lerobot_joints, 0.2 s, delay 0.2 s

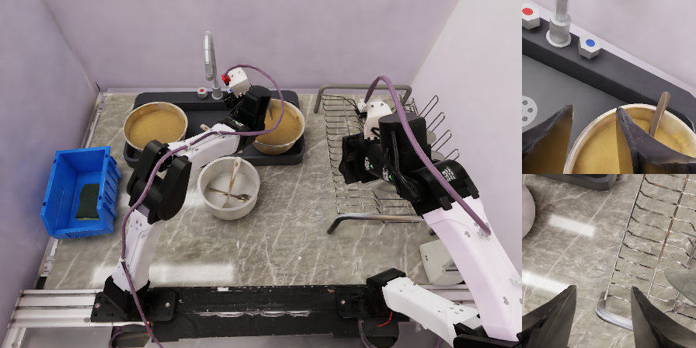R joints 20 59 70 -53 2 4, 257 -217 278, 73 22 -64, 27 -96 -1, 50. L joints -36 131 103 4 -50 -34, 557 40 165, 93 28 -25, 35 -90 28, 39. Camera -121 9 860, 51 -3 -86, -2 -100 2
{"right_j1.pos": 20.5, "right_j2.pos": 59.4, "right_j3.pos": 70.0, "right_j4.pos": -52.6, "right_j5.pos": 2.5, "right_j6.pos": 3.7, "right_grip.pos": 60, "left_j1.pos": -36.4, "left_j2.pos": 131.2, "left_j3.pos": 103.3, "left_j4.pos": 4.1, "left_j5.pos": -50.4, "left_j6.pos": -34.3, "left_grip.pos": 47}

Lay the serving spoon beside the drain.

{"right_j1.pos": 20.5, "right_j2.pos": 59.4, "right_j3.pos": 70.0, "right_j4.pos": -52.7, "right_j5.pos": 2.5, "right_j6.pos": 3.7, "right_grip.pos": 61, "left_j1.pos": -39.3, "left_j2.pos": 138.6, "left_j3.pos": 116.0, "left_j4.pos": -2.1, "left_j5.pos": -42.3, "left_j6.pos": -21.0, "left_grip.pos": 48}
